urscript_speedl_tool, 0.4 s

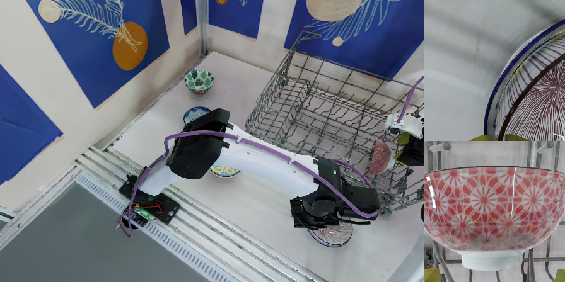R 533 552 355, -12 97 20, 50 -12 86, 55. L 258 633 178, 22 98 2, 97 -22 -6, 4. Camera 707, -1 82 58, 100 1 0

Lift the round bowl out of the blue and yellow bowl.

speedl(in_tool([0.010, 0.004, -0.018, -0.05, 0.04, 0.01]), a=5) # right
rq_move(107) # right
speedl(in_tool([0.000, 0.000, 0.000, 0.00, 0.00, 0.00]), a=5) # left
rq_move(255) # left
